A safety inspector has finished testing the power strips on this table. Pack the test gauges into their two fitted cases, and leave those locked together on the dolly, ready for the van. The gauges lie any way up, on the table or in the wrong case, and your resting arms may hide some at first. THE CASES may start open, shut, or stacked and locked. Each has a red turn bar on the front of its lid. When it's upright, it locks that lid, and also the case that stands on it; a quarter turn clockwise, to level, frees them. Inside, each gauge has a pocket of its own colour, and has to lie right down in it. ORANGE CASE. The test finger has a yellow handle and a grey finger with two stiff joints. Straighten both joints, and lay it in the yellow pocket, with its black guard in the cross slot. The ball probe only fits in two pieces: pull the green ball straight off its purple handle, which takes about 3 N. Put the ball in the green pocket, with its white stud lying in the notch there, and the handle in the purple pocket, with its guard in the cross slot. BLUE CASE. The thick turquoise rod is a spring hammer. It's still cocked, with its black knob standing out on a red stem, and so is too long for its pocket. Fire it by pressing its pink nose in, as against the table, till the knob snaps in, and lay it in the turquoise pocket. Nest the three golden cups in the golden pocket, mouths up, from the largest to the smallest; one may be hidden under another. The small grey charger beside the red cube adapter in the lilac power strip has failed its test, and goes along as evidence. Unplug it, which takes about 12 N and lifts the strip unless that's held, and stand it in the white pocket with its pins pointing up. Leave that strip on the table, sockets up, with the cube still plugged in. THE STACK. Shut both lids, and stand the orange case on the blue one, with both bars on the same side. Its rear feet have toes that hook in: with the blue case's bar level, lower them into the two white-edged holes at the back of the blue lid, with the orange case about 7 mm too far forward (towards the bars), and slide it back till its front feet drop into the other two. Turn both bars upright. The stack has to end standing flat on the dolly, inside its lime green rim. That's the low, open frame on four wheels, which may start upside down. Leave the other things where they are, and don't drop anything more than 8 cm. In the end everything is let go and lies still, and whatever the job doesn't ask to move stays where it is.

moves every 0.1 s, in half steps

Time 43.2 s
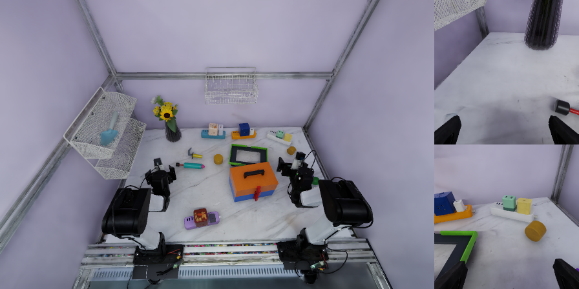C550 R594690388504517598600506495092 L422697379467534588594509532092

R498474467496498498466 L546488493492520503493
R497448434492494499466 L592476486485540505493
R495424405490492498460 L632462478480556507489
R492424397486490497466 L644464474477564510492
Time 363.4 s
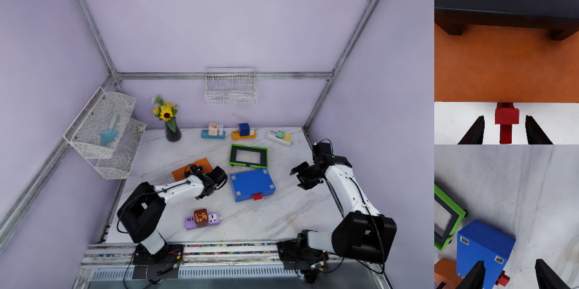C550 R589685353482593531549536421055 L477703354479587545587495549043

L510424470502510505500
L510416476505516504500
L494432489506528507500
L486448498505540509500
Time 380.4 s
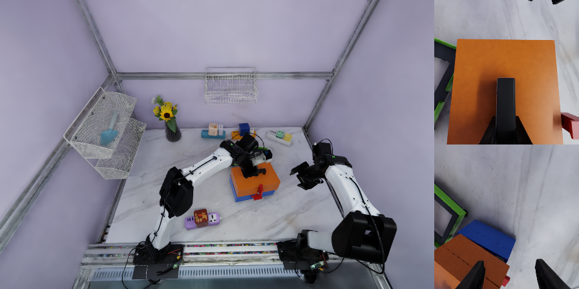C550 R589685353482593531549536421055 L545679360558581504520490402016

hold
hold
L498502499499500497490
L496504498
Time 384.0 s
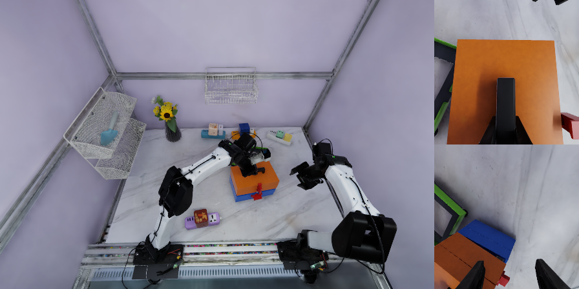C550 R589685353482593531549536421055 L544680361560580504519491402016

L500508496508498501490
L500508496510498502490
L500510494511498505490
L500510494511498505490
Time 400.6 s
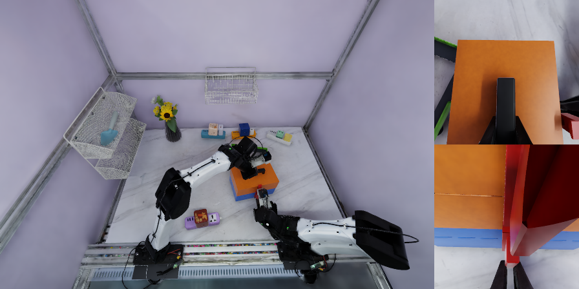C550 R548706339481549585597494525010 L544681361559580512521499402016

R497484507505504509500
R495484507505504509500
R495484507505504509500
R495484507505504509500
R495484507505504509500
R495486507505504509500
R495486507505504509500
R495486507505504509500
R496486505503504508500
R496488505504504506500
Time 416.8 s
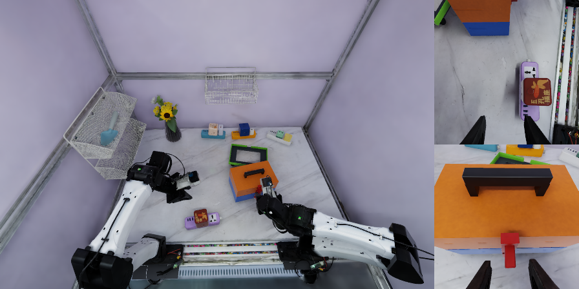C550 R547685338480556580597498525041 L471670331559580511520499402040

R501434472495494496500
R503436482495492487500
R502446494491484475505
R496456500488474467505
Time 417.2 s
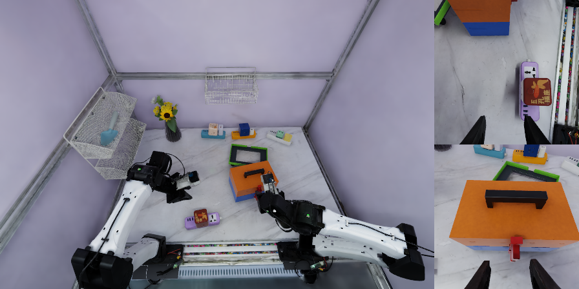C550 R545674336478558578595497530045 L471670331559580511520499402040

R487464505485464464500
R484466507483458463500
R479466504483452463500
R475464503482446465500
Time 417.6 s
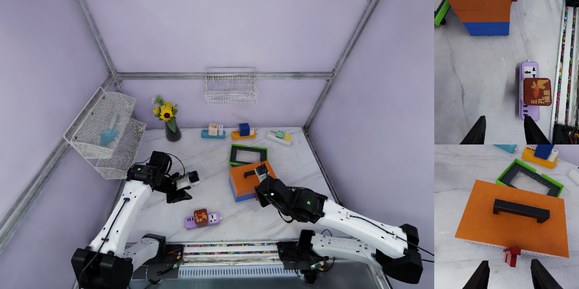C550 R543667340476568570589485544046 L471670331559580511520499402040

R477470504483444467500
R480474502482442469500
R478478500483440472500
R478478500483440474500
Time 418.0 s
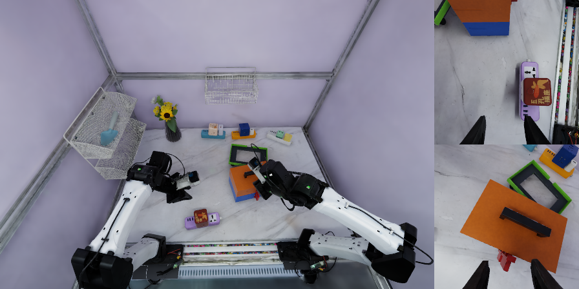C550 R541662343472576558574479564046 L471670331559580511520499402040

R478482500483438478500
R480484501482438480500
R483490500483438482500
R484492498483436484500
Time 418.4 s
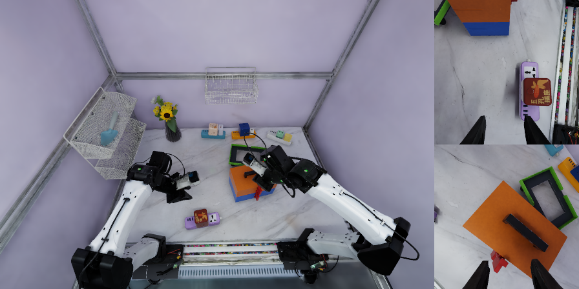C550 R539660347467583545555478581046 L471670331559580511520499402040

R486498497482436491500
R486500497481436494500
R486504497481434499500
R486504497480434502500
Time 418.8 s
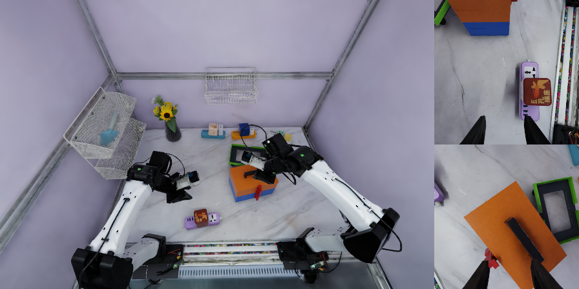C550 R538661351462588529533484593046 L471670331559580511520499402040

R489506495479434509500
R490508494478434512500
R491508494479436520500
R491508494479438526500
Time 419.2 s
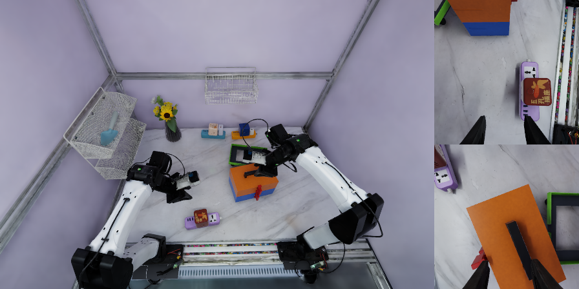C550 R539664355454588510509494599046 L471670331559580511520499402040

R495506496480444533500
R495504496480446537500
R494498498485454542500
R493492497488462540500
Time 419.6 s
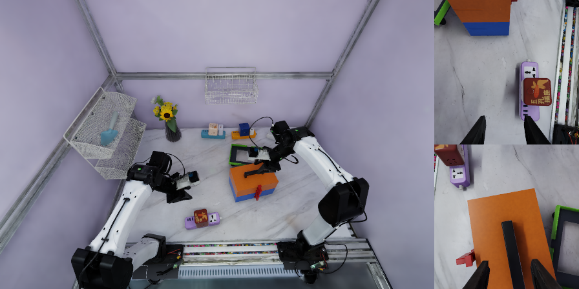C550 R541668360442582494490501599046 L471670331559580511520499402040

R492488493490468539500
R488482487492476531500
R488482487493480527500
R489482489491484527500
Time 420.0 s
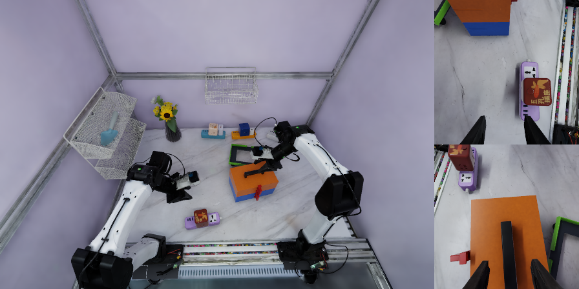C550 R541668361435575487480499598046 L471670331559580511520499402040

R494484493491486527500
R497488497489488528500
R497488497489488528500
R493486491489490521500
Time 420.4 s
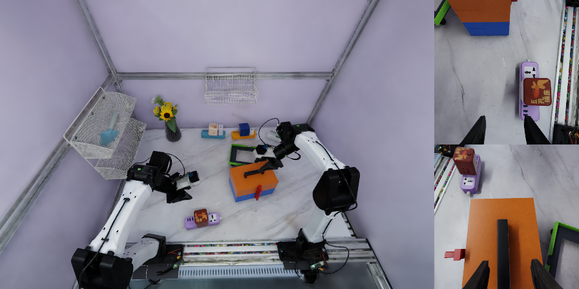C550 R542669363430569484476498597046 L471670331559580511520499402040

R490484487491492518500
R488482482490494513500
R490482483490496513500
R490482483489498511500
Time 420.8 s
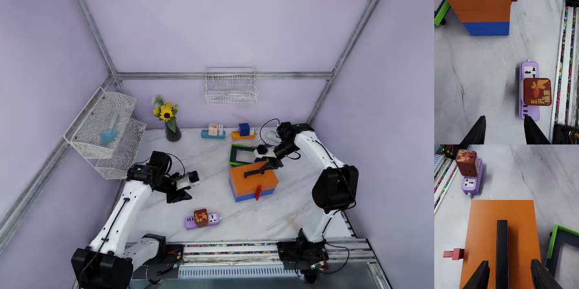C550 R542668363428567483474497597046 L471670331559580511520499402040

R492484484489498511500
R493488486490498509500
R496492490491498505500
R498498495495500502500
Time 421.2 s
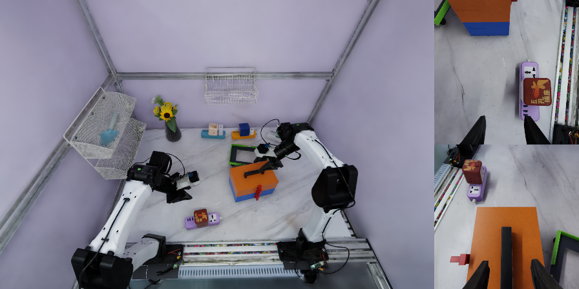C550 R541667362426563479473500596046 L471670331559580511520499402040

hold
hold
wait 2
R497522497497502507500
R493538495496502516500
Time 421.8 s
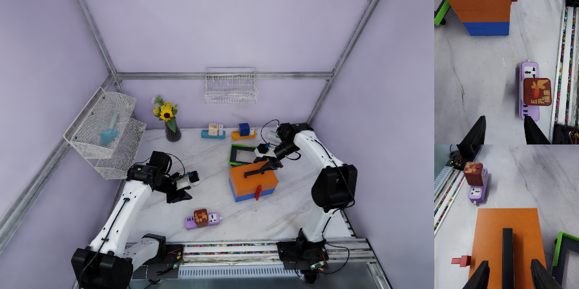C550 R541668361424562478474502596046 L471670331559580511520499402040

R493540495496502516500
R490534503503502514494
R488526508507502514494
R489528506505500513500
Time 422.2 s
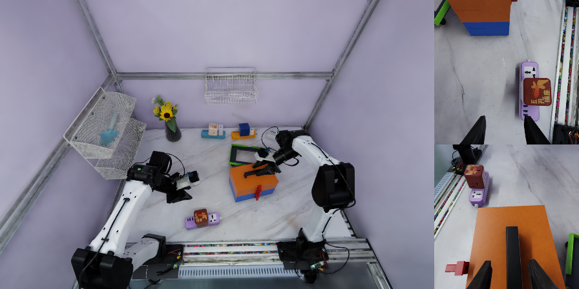C550 R540674360420556477475505597041 L471670331559580511520499402040

R491522505507500509500
R493518506508500507495
R494520504505500504495
R494522504
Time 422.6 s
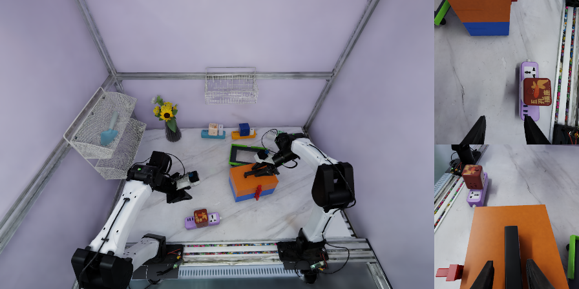C550 R539677360419554477475503597036 L471670331559580511520499402040

R494522504
R495524502
R495520502
R495516502
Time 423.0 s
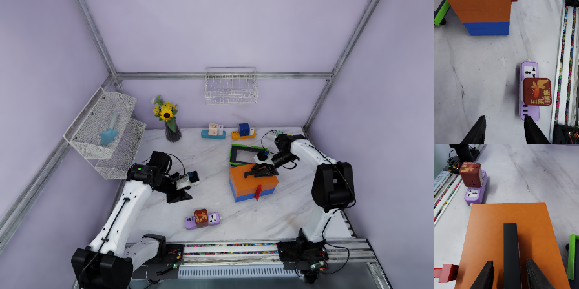C550 R539678360418554478475501597036 L471670331559580511520499402040

R496512500
R496512498
R496512498
R496510498
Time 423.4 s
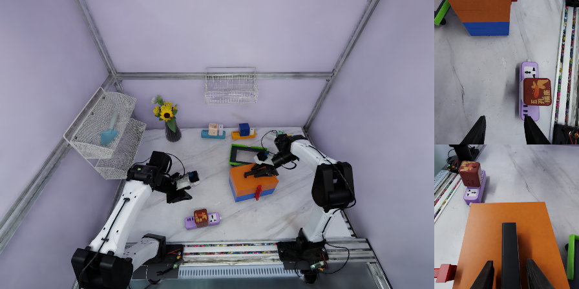C550 R539679360418554479475501597036 L471670331559580511520499402040

R496508498
R497506501
R498504499
hold
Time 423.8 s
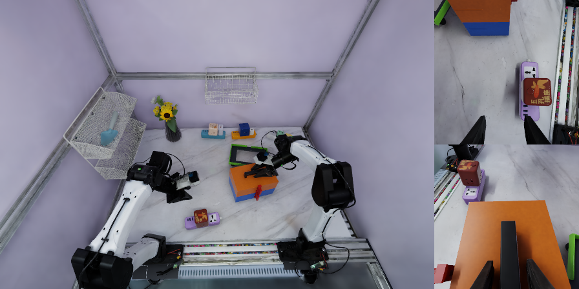C550 R539680361418554479475501597036 L471670331559580511520499402040

hold
hold
hold
R500498500500500500464
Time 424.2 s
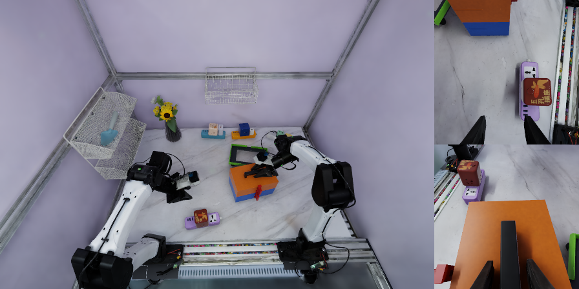C550 R539680361418554479476501597026 L471670331559580511520499402040

R500498500500500500464
R500498500500500500484
R500500500500500500484
R500500500500500500484
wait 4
R499488497
R500478496
R499468493
R500458489
R501448487
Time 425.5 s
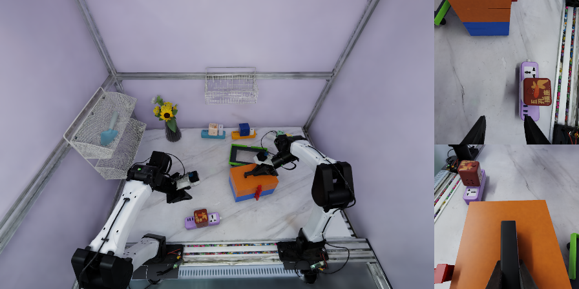C550 R539680360419554478476502597016 L471670331559580511520499402040

R499438487
R499440487
R498442488505500504490
R496444490504500506490
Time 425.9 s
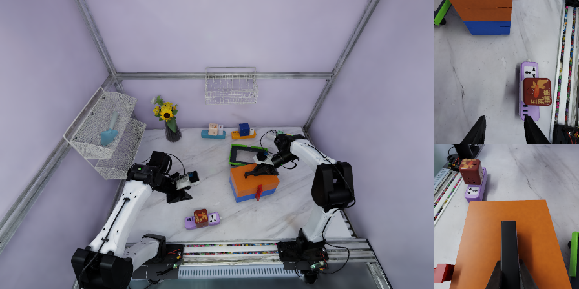C550 R539679360420556478475503597016 L471670331559580511520499402040

R496444490503500508490
R496444490503500508490
R496444490503500508490
R496446490503502508490
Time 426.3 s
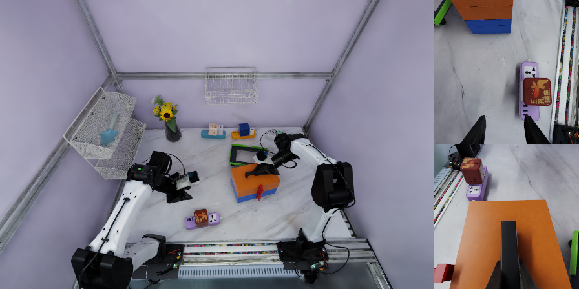C550 R540678360421557477475504597016 L471670331559580511520499402040

R493452491504502510490
R491456494505502513490
R491466501504502512490
R489480506502502512490
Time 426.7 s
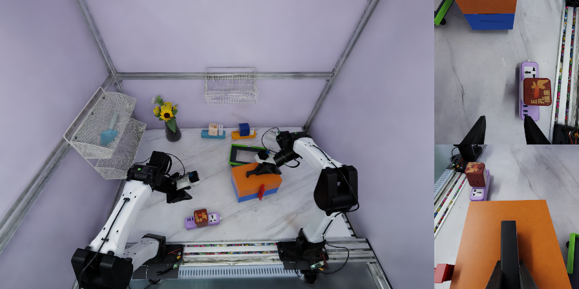C550 R540673358421558478475502597016 L471670331559580511520499402040

R491490507500502511490
R491494507500502511490
R493496506501500509490
R495498507
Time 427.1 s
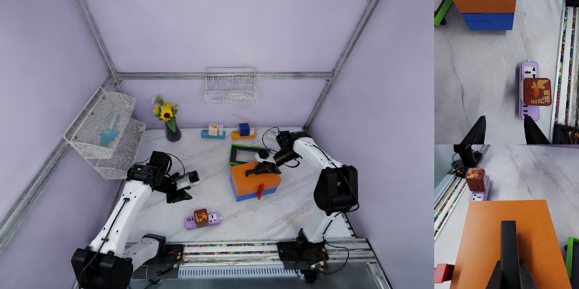C550 R539672358419555478475502597016 L471670331559580511520499402040

R496502505
R498504506
R498504506
R498504504
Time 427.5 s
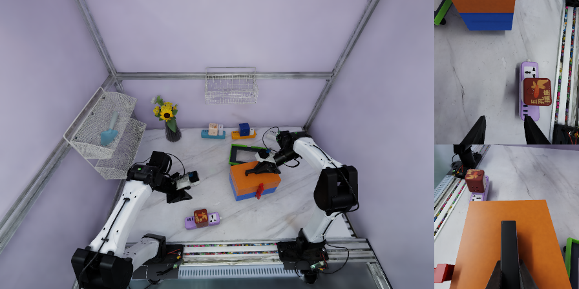C550 R539672358419554479475501597016 L471670331559580511520499402040

R498504504
R499504502
R499504502
R499504502
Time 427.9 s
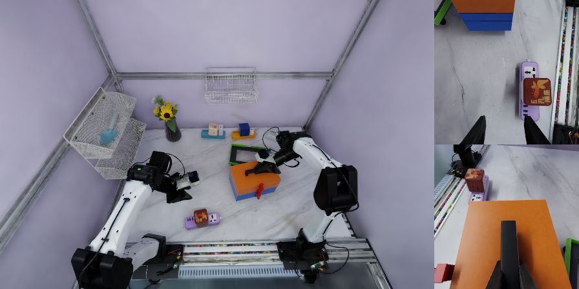C550 R539672359419554478475501597016 L471670331559580511520499402040

hold
hold
hold
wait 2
R499480502
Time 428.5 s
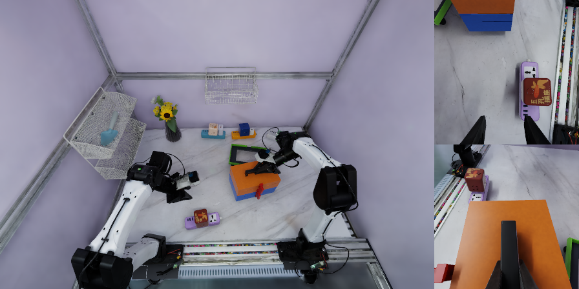C550 R539673359419554478475501597016 L471670331559580511520499402040

R498462504
R498448510500502500490
R499446513
R501458524494508500490
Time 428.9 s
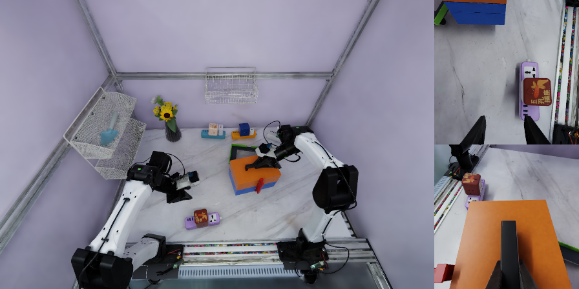C550 R539665362418555481475496597016 L471670331559580511520499402040

R504472534489512500490
R504486554489518500490
R508494570492522499490
R511494584494526500490
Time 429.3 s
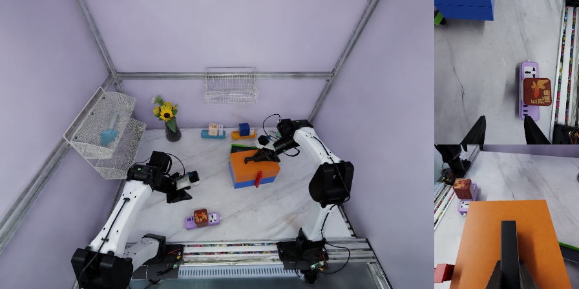C550 R539663370417554484481500598016 L471670331559580511520499402040

R509494594498526499490
R508492598500526500490
R507492600502526501490
R507490600504528502490
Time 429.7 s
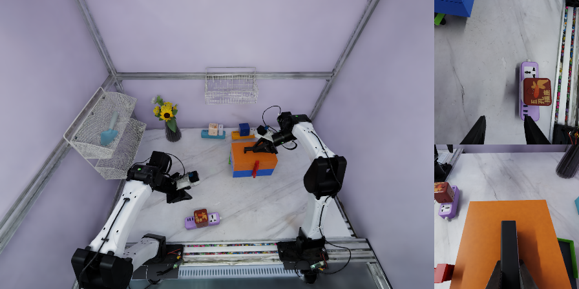C550 R540663385416554493493502600016 L471670331559580511520499402040

R509490601504528500490
R508488575504522500490
R507486572507520499490
R509486568507520499490
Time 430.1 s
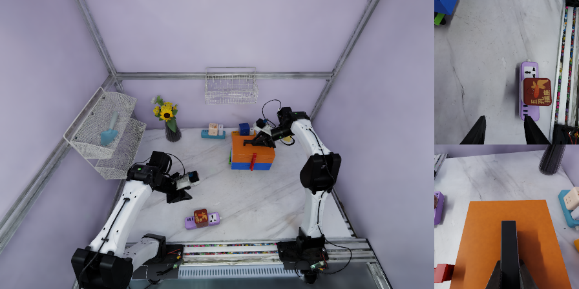C550 R540663395415553499502505600016 L471670331559580511520499402040

R508486570510520497490
R509488558510516497490
R510490554512514496490
R511490552512514496490
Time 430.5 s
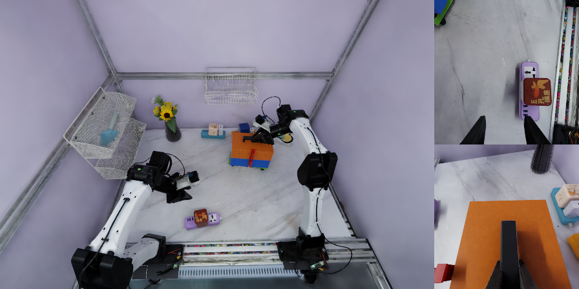C550 R540664400415553502507507599016 L471670331559580511520499402040

R511488552515514495490
R512488550515514495490
R513488548517512494490
R512492544517510494490
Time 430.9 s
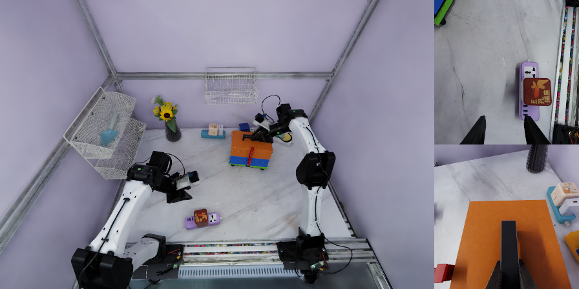C550 R540664403415552504510509599016 L471670331559580511520499402040

R512498539517510494490
R513502538517510494490
R512500533517508494490
R511500531516508493490
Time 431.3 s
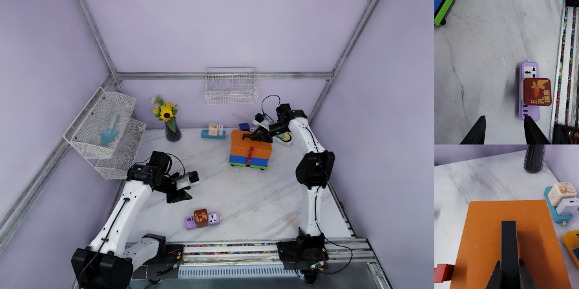C550 R540665404415552505511508599016 L471670331559580511520499402040

R513496527516508493490
R513496527516508493490
R511496526516508493490
R511496526516508493490
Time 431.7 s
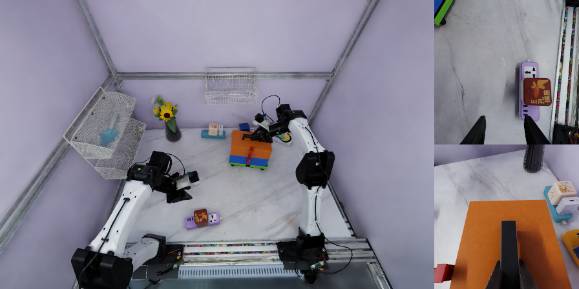C550 R540666405415552506512508599016 L471670331559580511520499402040

R512492524516506493490
R511486522516506493490
R508482516515504495490
R504480510514502497490
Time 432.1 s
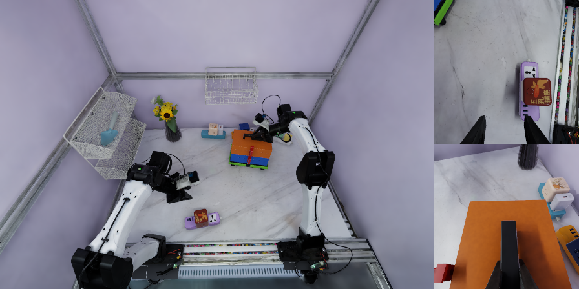C550 R542668408416554509514505599016 L471670331559580511520499402040

R500480504512500498490
R498480499509498499490
R498480495
R498482495
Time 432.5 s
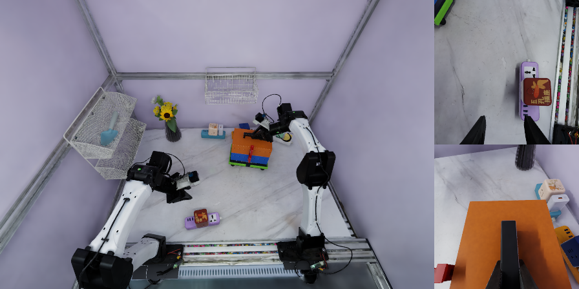C550 R542667408417554511515502599016 L471670331559580511520499402040

R498486495
R497492497
R497498497
hold
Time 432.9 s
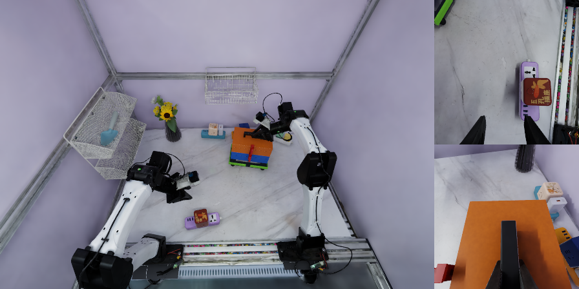C550 R542665408417554512515501599016 L471670331559580511520499402040

hold
hold
R499512502
R499520502
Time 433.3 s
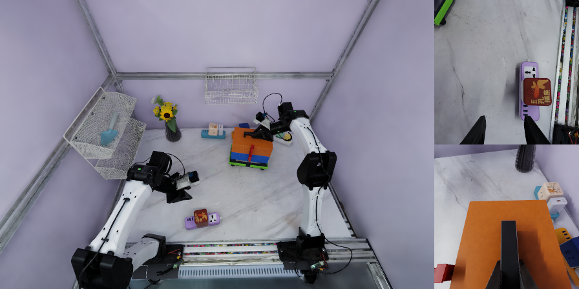C550 R542665408417554512514501599016 L471670331559580511520499402040

R499530502
R497534501
R498524504
R500514506
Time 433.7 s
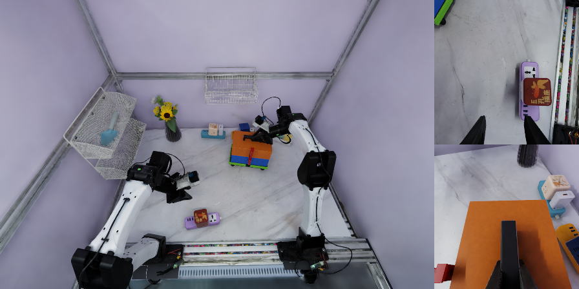C550 R542670407417555510514503599016 L471670331559580511520499402040

R499508508
R500512506
R498516504
R498518504
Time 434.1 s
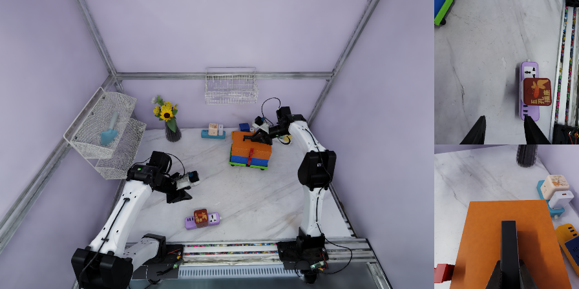C550 R542672407417554511514502599016 L471670331559580511520499402040

R498518504
R500512504
R500512504
R500512504
